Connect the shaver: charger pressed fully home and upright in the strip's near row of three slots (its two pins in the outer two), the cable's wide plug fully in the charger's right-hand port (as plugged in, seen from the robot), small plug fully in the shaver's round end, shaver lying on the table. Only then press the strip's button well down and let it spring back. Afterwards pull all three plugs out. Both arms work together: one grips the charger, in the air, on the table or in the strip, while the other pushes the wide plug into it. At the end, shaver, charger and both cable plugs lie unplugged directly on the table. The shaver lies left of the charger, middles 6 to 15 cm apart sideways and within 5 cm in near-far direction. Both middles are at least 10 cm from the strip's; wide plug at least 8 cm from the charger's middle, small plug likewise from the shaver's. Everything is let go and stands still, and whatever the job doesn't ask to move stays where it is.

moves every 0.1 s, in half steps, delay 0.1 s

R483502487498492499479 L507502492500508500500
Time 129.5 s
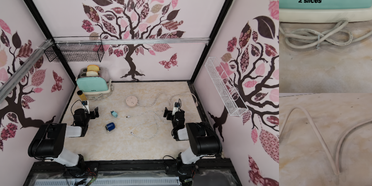C550 R558697376502529596600507496090 L400699378496541591600500504091

R466506473499486498479 L512504481498514501500
R445508454497476497489 L520506468497524503500
R431504446497470495500 L524500463497530503500
R428498447497468495500 L526498462497534503500
R426502446497468495500 L531502459496538505500
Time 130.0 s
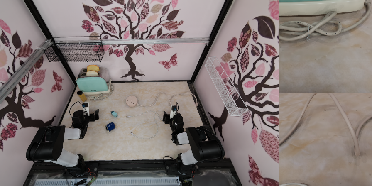C550 R549699368490531595599506508070 L403699374506542590600500493091

R428512443494468494500 L534508456494540505500
R430518441492468491500 L535512454493540504500
R433516440492468491500 L535512454493540504500
R433516440492468491500 L535512452493540504500
R434518440492470491500 L536514450493540504500
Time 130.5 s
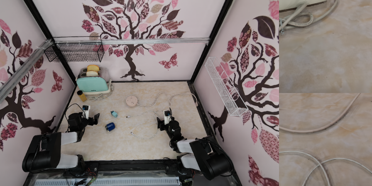C550 R536699358473533591596504527070 L407700368522544587597501475091

R435522439490470491500 L538514449493540504500
R437524437488470490500 L539514447493542504500
R441524438488474490500 L537514446493542504500
R443524439489474488500 L538516445491542502500
R445528440491476489500 L538518443491542502500
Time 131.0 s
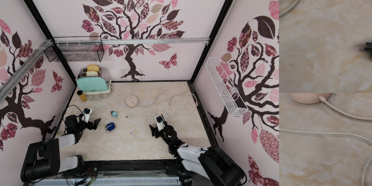C550 R519701345451537579586502551070 L412701360540548578588503453091

R448526443492478491500 L540514445491540502500
R448522445494478492500 L537512446493540502500
R447520446494478494500 L537508446494542500500
R447518448494478494500 L534504450494540500500
R447514453493480496500 L533498454496540501500
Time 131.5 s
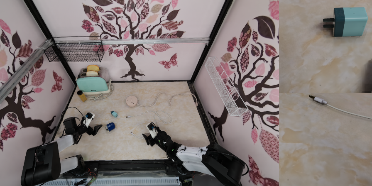C550 R506705332438544566573500569070 L418704352555553565576501435091

R448506459497482497500 L532496455498538499500
R451496468498486499500 L529496459498534499500
R457492477499490502500 L526496464497528497500
R464488487499494504500 L522494469497524497500
R478488497 L521494471497522495500
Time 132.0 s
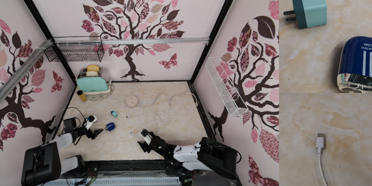C550 R499708324432548555563500577070 L421705347563556554564502424091

R484484504 L519494472497522495500
R490484505503502505500 L519496472497520495500
R492486506 L518494474497520495500
R492486506 L518494474497520495500
R492486506 L518494474495520494500
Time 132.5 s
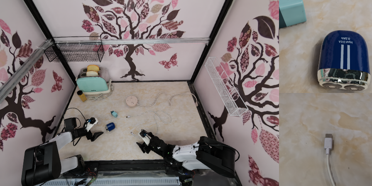C550 R497708323432548554562500578070 L424706343567557547556502417091

R492488506 L518494476496518493500
R494490505 L515492479496512493500
R497494503 L513490483497508491500
R498496501 L512488489498506491500
L511488491498506491500
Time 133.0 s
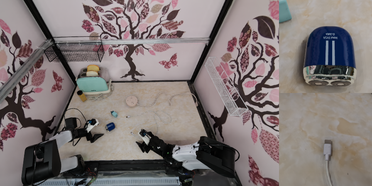C550 R497707324431547556563500578070 L425706341570558542551501414091

L509488492498504491500
L509488492498504491500
L507488496498504493500
L505492497
L502494501
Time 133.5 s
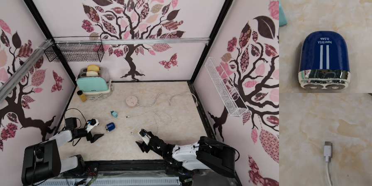C550 R496707324431547556563500578070 L426705341572556540549500413091

L501500498
hold
hold
hold
R492504506500500500460 L503508503
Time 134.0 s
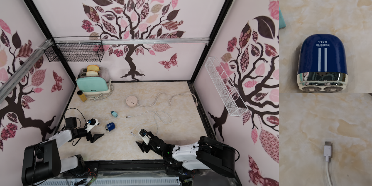C550 R496707324431547556563500578070 L426705340573556540548499412091

R486508512500502500460 L508514507
R470514524499502502471 L519526512
R460514534501504502492 L529538515
R452512540502504507500 L535546517
R452506542503504509500 L532544524501494502500
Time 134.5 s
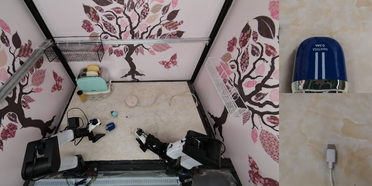C550 R492711327433549555563500578024 L430708341575555538546498411091

R453506544503506509500 L532534533505492504500
R458506542504504507500 L529526536505492504500
R469504532503504505500 L521514534507490504500
R488506519 L517510534507490504500
R499508510 L517510528505490506500
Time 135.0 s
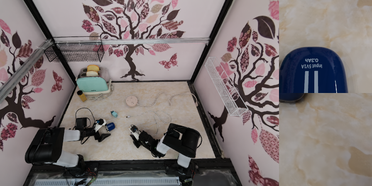C550 R482713333432546557565501576024 L437714345575555537546497411091

R506514506 L518514522503492505500
R506516506 L515512519501492504500
R506512506 L507508517503492503500
R508514507 L502504515503492503500
R508518507 L498502512503492503500
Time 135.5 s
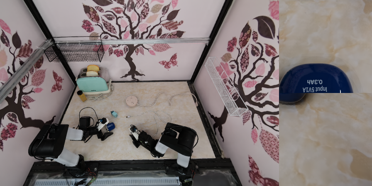C550 R481714334432545557565501576024 L440715347575555537546497411091

R509520505 L500504508503494505500
R511520503 L498504506501494504500
R512518502497502497500 L499504504501496504500
R512516502 L499504504
R514516502497502495500
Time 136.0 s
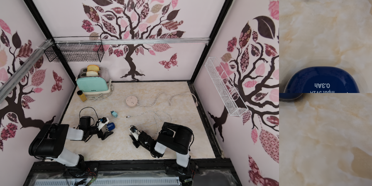C550 R481716334432545557565501576024 L440715348573556539548499412091

R514516502497502495500
R514516502497502495500 L499504498
R514516502497502495500 L499504496
R514516502497502495500 L501502496
R513512500
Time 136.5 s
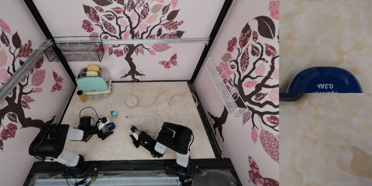C550 R482716334432546558565501576024 L440715349572556540549499413091

R509508498
R507508496
R507508496
R506508495
R505508497
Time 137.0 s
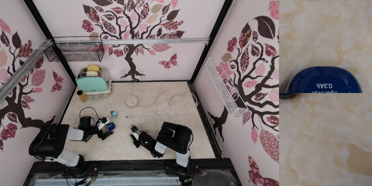C550 R482717334433546558566501576024 L440715349572556540549499413091

R505508497
R505508497
R503508497
R503506497
R502508499
R502506499
R502506499
R502506499
R502506499
R502506499
R502506499497498497475 L499500498500500500460
R502506499497498497475 L498500499500500500460
R504506499499500498491 L500500500500500500460
R502504501499500498492 L500500500500500500460
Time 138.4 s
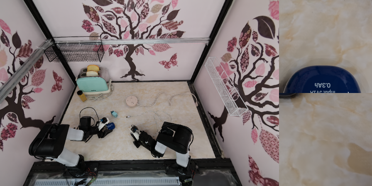C550 R482717334432546557565502576009 L440716348572556540549499413056

R502504501499500498492 L500500500500500500460
R502504499 L500500500500500500460
R496486501501496498492 L500490494500508500490
R489470501502492501492 L498478487500514500490
R477460501504478501492 L499478470500530500490
